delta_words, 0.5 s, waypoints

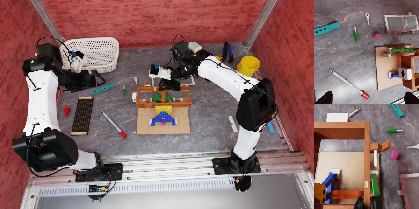R 1 660 459, -65 76 0, 0 0 100, 7. L -272 588 429, 42 82 39, 90 -42 -8, 88. Camera 831, -2 87 49, 100 2 0

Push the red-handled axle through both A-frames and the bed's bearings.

R down 18 away 1 tipaway 0 close 7 L right 0 open 1
